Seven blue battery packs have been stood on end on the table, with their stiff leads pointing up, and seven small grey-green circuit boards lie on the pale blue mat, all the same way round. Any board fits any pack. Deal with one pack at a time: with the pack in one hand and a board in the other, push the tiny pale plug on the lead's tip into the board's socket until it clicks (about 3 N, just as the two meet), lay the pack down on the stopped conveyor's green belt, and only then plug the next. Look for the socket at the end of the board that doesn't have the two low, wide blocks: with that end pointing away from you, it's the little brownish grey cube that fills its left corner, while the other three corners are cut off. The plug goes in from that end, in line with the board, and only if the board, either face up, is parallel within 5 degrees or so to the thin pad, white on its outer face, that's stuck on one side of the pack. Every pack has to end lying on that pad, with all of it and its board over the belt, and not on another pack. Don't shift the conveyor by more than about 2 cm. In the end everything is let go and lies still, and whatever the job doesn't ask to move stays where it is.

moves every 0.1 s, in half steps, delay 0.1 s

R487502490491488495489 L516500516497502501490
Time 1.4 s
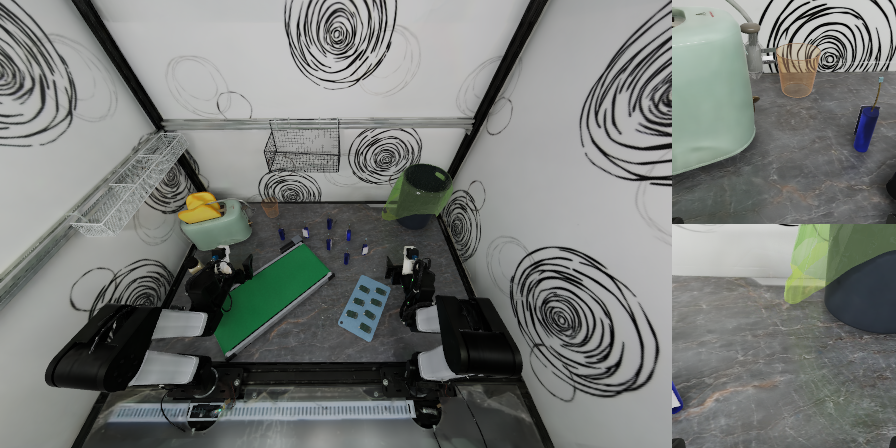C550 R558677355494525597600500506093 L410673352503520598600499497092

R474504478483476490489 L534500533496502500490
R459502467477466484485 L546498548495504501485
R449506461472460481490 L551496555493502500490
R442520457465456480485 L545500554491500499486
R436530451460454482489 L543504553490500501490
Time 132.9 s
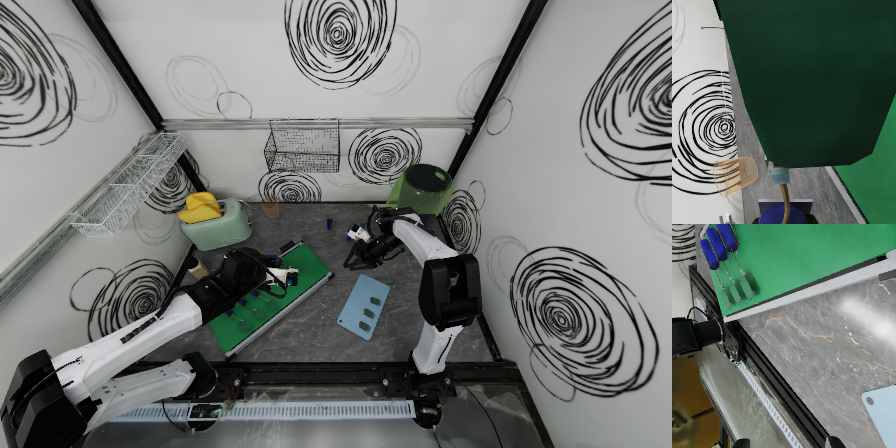C550 R510660334425562476558579521037 L451661339528562574491578438019

R576542472551472483500 L446580466450508554490
R575542474551472483500 L447576467451508553490
R574542476554472483500 L449566473451506553490
R574542476554472483500 L448562475451506553490
R573544477554472483500 L449556476453504554490
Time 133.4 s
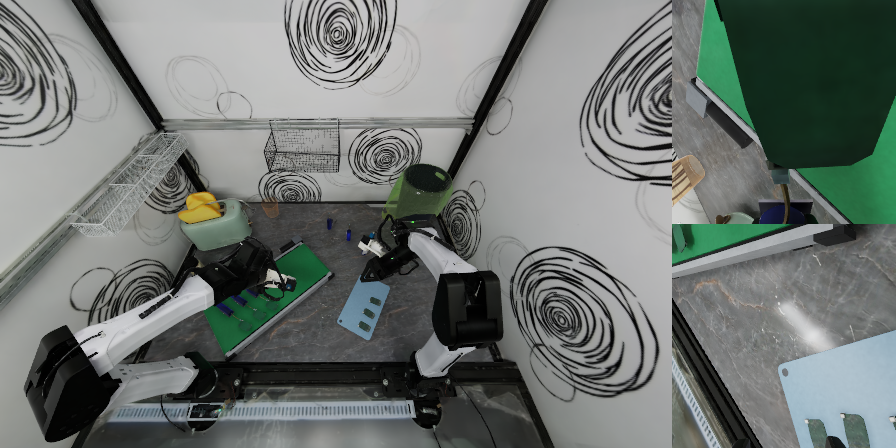C550 R524669328435574484559562552037 L445671336511583554470555422019

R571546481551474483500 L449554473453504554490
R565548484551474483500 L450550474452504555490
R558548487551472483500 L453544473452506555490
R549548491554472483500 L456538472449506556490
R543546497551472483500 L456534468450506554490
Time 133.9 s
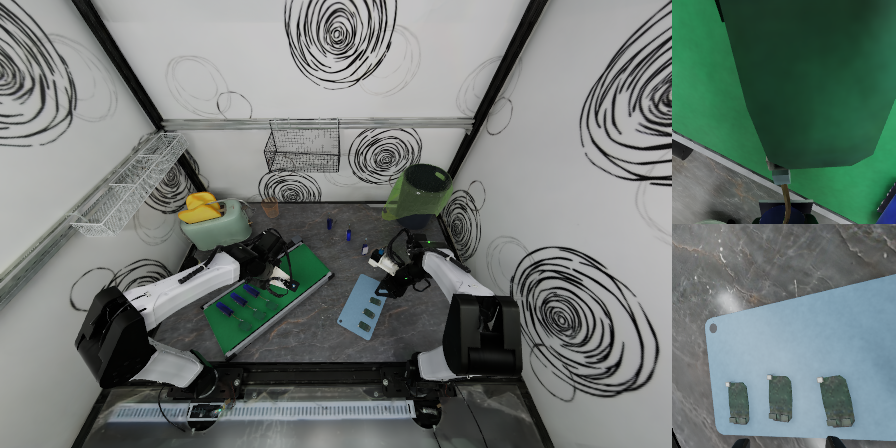C550 R536679323444583498553538576037 L441679337489593534458527413019

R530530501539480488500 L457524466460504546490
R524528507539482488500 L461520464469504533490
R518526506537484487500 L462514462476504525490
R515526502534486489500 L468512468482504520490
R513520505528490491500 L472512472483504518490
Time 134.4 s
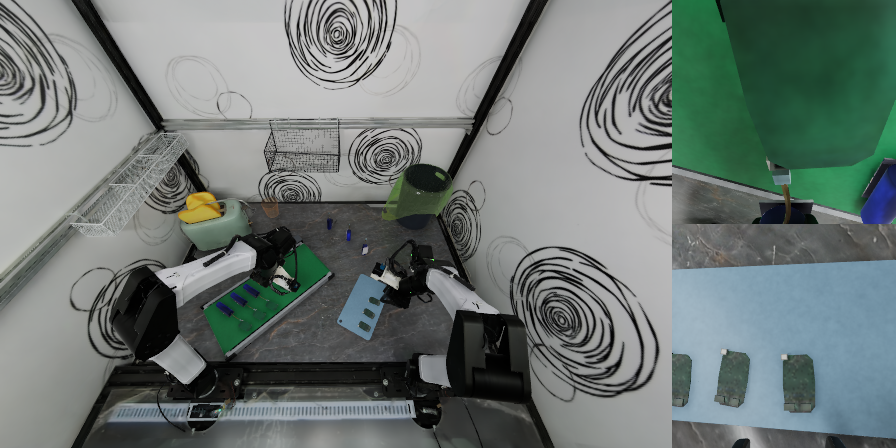C550 R540686321450586510543515589037 L439682337476594523455510411019

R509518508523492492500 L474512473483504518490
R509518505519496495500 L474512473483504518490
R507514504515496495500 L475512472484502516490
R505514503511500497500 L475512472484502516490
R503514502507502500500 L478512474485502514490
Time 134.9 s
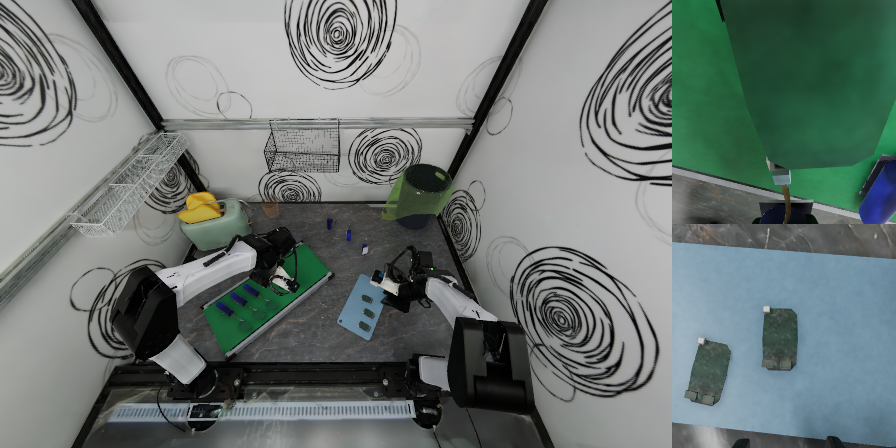C550 R541690322452586517538503592037 L438682337475594522454508412019

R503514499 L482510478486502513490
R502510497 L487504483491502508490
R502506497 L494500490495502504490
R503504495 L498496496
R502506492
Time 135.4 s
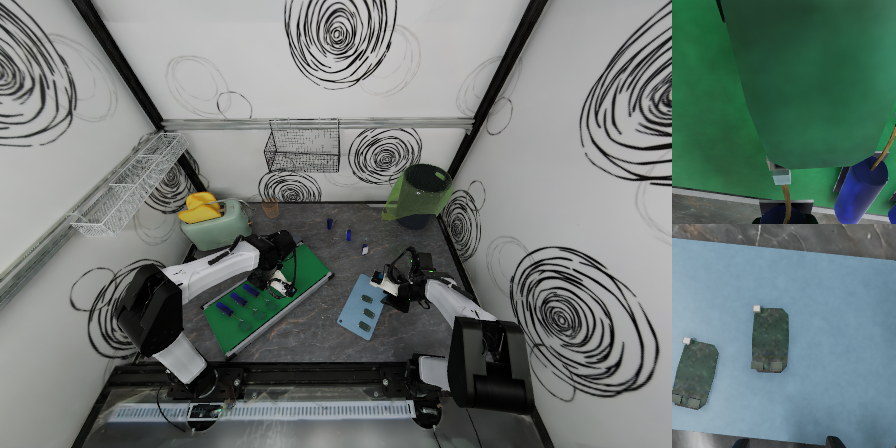C550 R541691323452586519538500593037 L436684334469594516453500412019

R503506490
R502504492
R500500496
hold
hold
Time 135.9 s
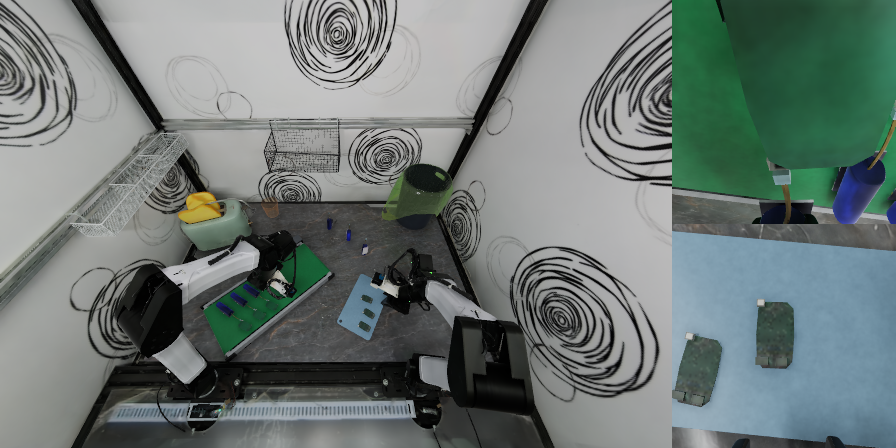C550 R542692322452586519538501592037 L435684333469594516452499412019

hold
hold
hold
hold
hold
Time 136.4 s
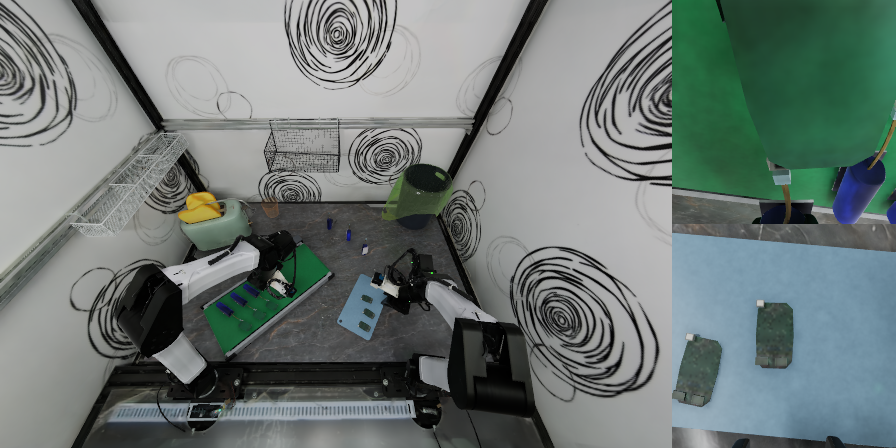C550 R542692322453586519539501592037 L435684333469594516452499412019

L501514503
L501530503
L499542502
L498546499
L501540503
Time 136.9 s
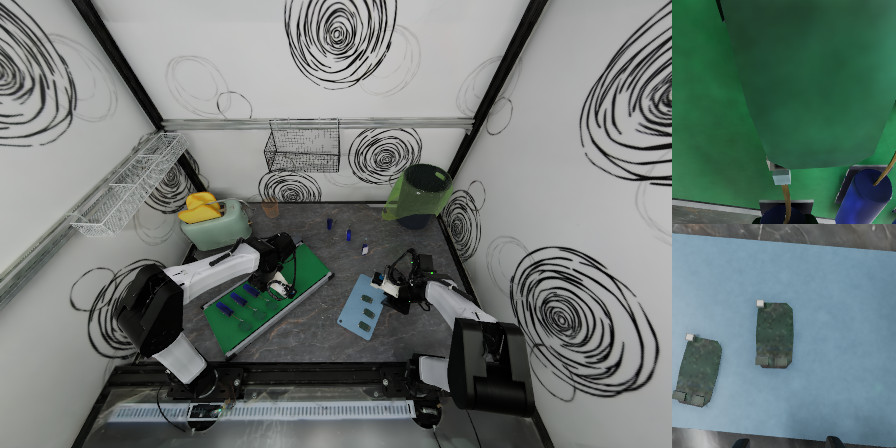C550 R542692322453586519539501592037 L435686333470594517452500412019

L501536503
L501530503497498501514
L498528499496498502512
L498526496494498503511
L496524495494498503500
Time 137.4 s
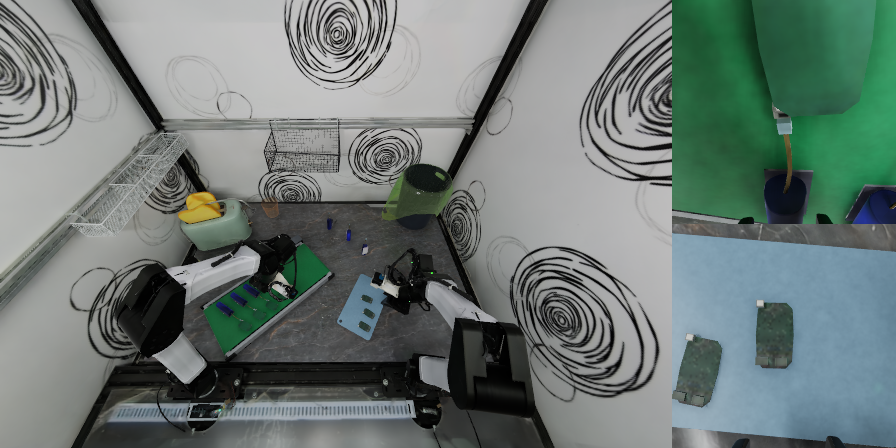C550 R542692322453586519539501592037 L436688334471594519452503412030

L494524494494498503500
L494524494494498503500
R479498504 L494494494494498503500
R457498507 L498460496
R448498510 L508430507500492488500
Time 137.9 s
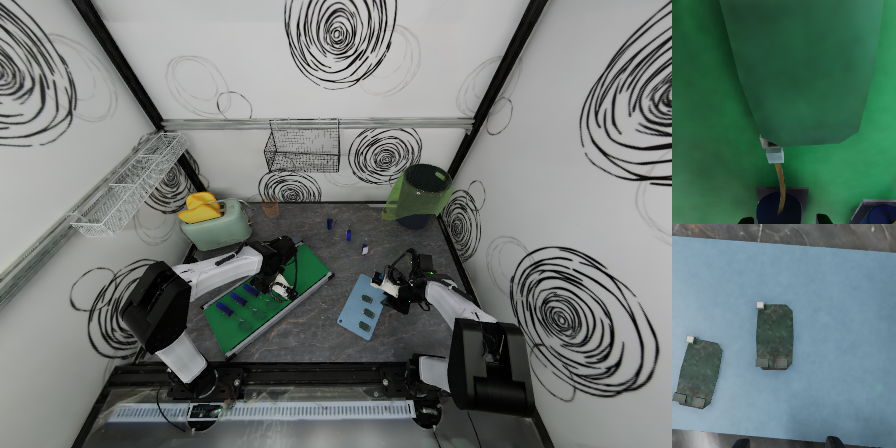C550 R541692322452586519539501592037 L436691334470594517452501412030

R454500513498502499500 L515414518504486477500
R479502513499506497500 L526420531507478465500
R495502513499506497500 L532428541509472457500
R502504513500506496500 L542446552509470452500
R506504510501504494500 L550460557508470449500
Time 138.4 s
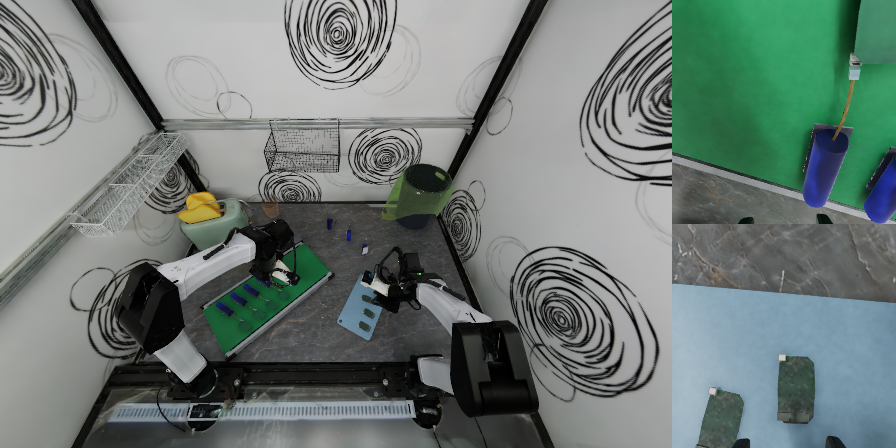C550 R533691322450585518538503592037 L439679340481596518461510408030

R504504509501502494500 L558476563508470447500
R504504509501500494500 L563490571508470447500
R503504506 L566496575509470445505
R503502506 L570492579511468444505
R503500506 L571486585514468443500
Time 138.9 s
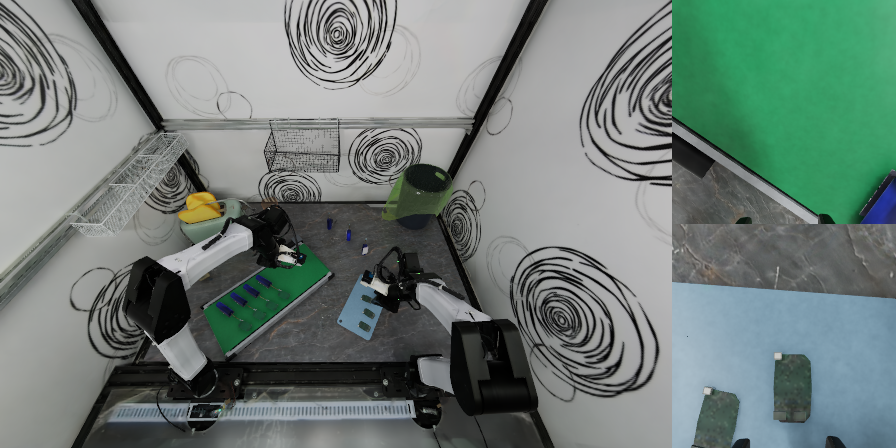C550 R533692322451585518539503592037 L447678350504598520482520404033

R500498507 L573480590515468442500
R499496506 L572480592516468440500
R500496504 L571478594518468441500
L570476595518468441500
L571474596519468439500
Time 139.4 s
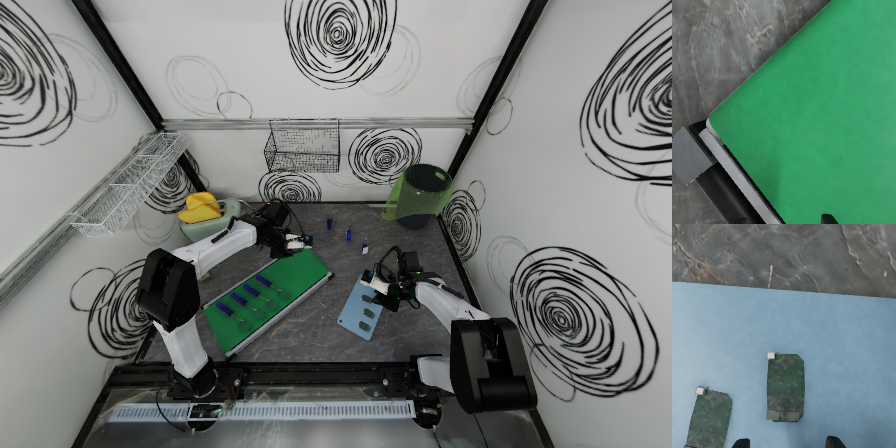C550 R533692323452586519539502592037 L458680363526592528508527404035

L570472598519468439500
L568470602519468439500
L568470599519468439500
L565470600519470439500
L563468599519470439500
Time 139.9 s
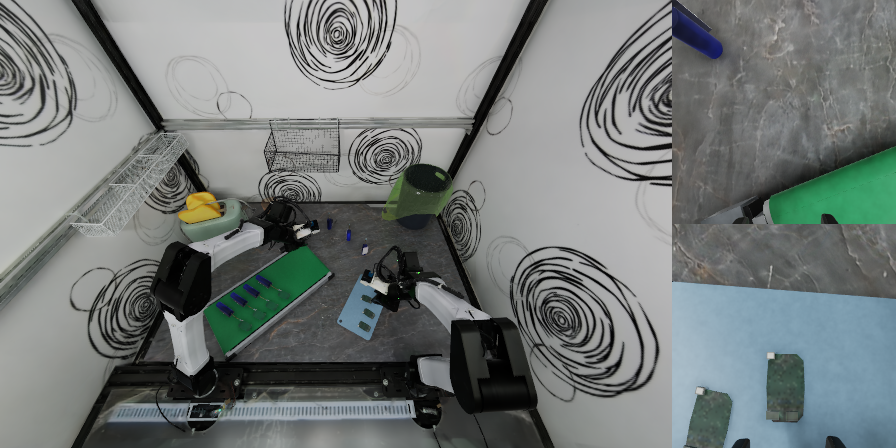C550 R533692323452586519539502592037 L468681377544580541535527410035

L562468596519470439500
L560470592522470439500
L558468588522470439500
L545462565521478452500
L539466557520480454500
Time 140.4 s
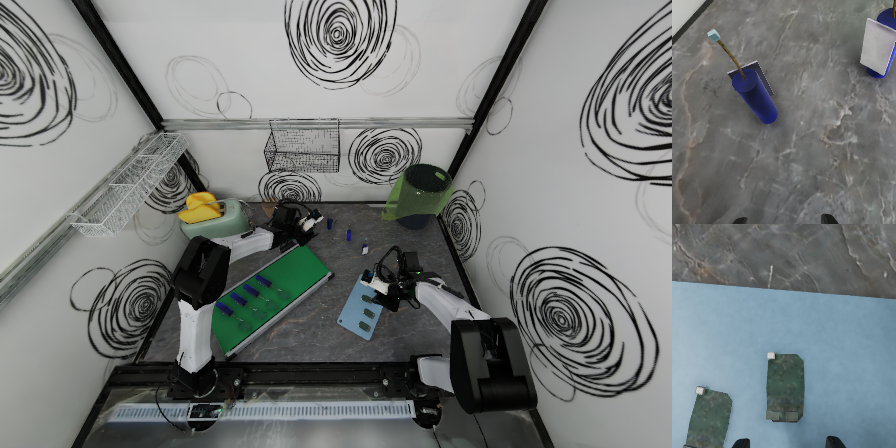C550 R533692323452586519539502592037 L476684391555562556559519421035

L538468550519480455500
L535472543518482460500
L529482538517482462500
L525482533516482463500
L522476534518482464500
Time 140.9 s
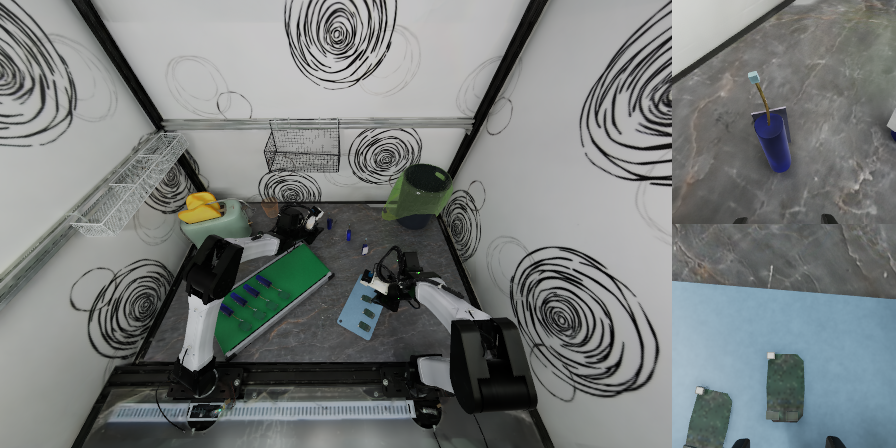C550 R533692323452586519539502592037 L481685397558549564570510429035

L520474530518484469500
L517474526516486472500
L516474525517488475500
L514478524516490477500
L511480520514492480500
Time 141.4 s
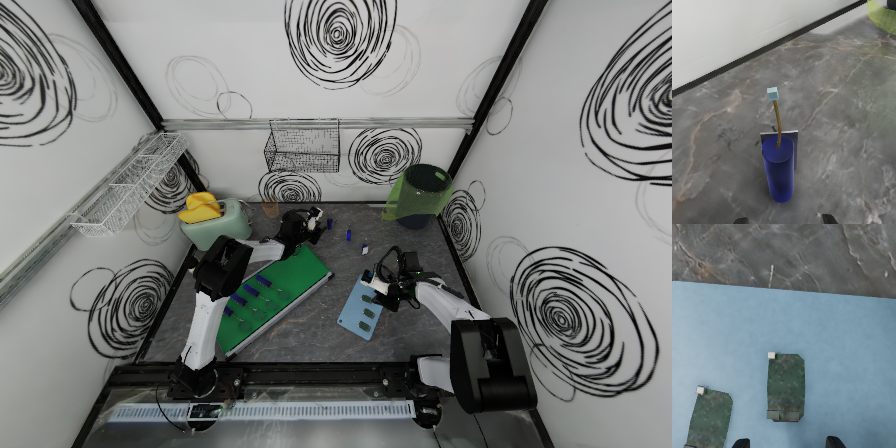C550 R533692323452586519539502592037 L484687401558538572577502437035

L509478517513494485500
L510470515514496487500
L509466512513498489500
L510470510512498491500
L508472509511500493500
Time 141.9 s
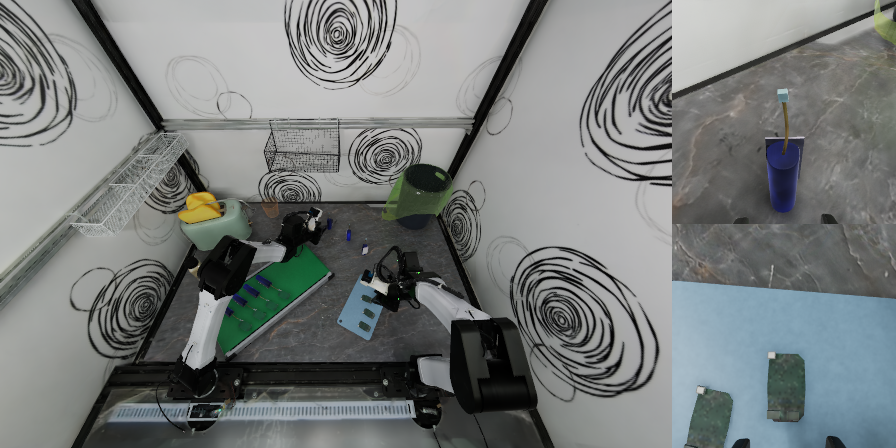C550 R533692323452586519539502592037 L484688402558535574579499439035

L509474508511500493500
L508476507510500494500
L506482506507500495500
L504488505
L502492504
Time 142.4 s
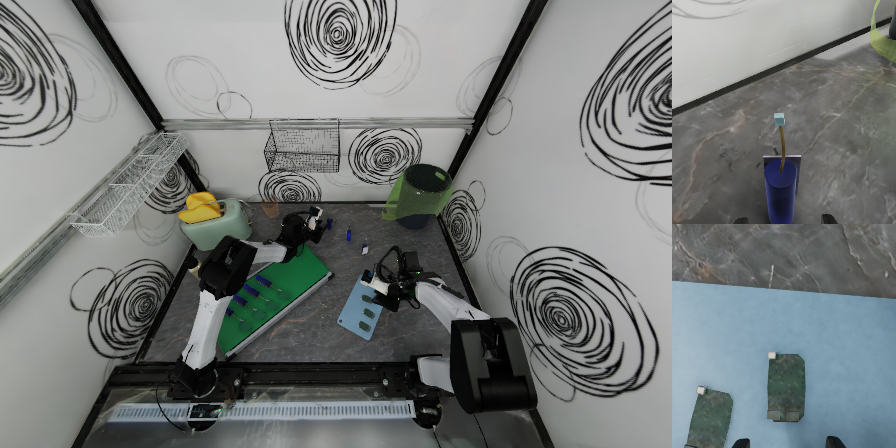C550 R533692323452586518539502592037 L485685403559530575579499439035

L501496503
L501496503
L501496503
hold
hold
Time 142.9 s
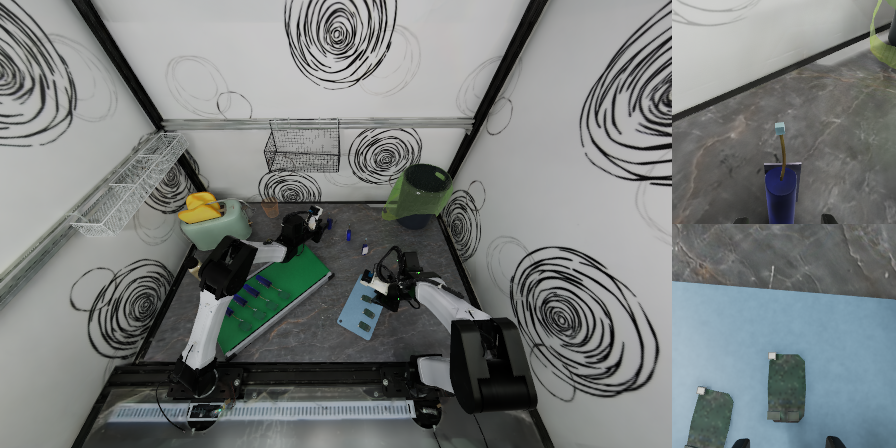C550 R533692323452586518539502592037 L485684403559529576579499439035

hold
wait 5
R483512506 L506516510
R470522513 L510528519497498501500
R469524514 L510530519
R476530514 L510532515
